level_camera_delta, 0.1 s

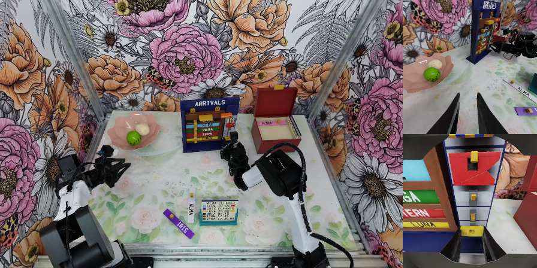R 144 816 662, -13 10 99, 99 -1 13, 35. L -274 710 455, 62 35 71, 75 0 -66, 26. Camera 887, 1 76 65, 100 -2 0

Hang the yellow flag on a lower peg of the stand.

R500503503500500500496 L500500500500500500501
